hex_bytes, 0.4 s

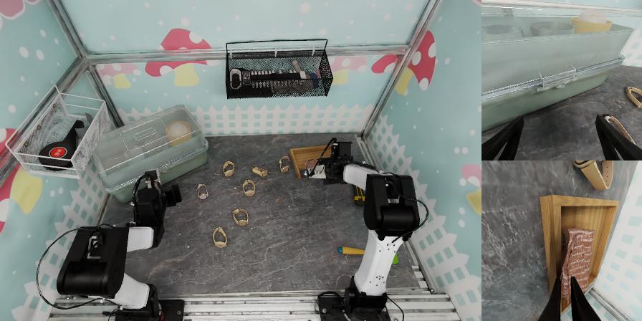R 325 836 626, -8 79 60, -10 -61 79, 10. L -300 772 516, -12 33 94, 99 -5 15, 90. Camera 872, -1 77 63, 100 1 0

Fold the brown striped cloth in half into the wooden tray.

7F77FB8018057F7805BD3800800800800800800000
